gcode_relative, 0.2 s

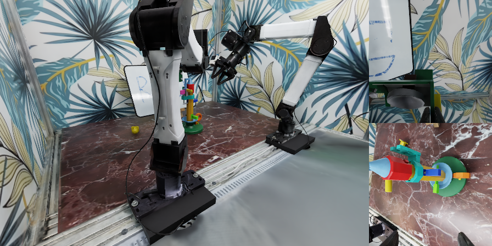R 276 -123 256, 30 57 -76, 15 -82 -55, 58. L 361 16 357, 98 -20 9, -8 7 99, 4. Camera -301 462 349, 77 -53 -36, -57 -82 0

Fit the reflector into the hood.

T1 G91 G1 X0.0 Y0.0 Z0.0 A0.0 B0.0 C0.0 S57.5
T2 G91 G1 X0.9 Y5.7 Z-21.7 A1.9 B2.1 C0.0 S0.0
